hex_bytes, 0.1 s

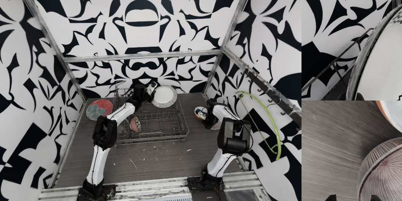R 408 789 488, 21 97 10, 80 -23 55, 31. L 17 644 696, 59 29 75, 72 24 -66, 5. Camera 862, -1 73 69, 100 1 0

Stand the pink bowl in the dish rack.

7FD7FD84C800800800A567BE81181180B8117FEFFF
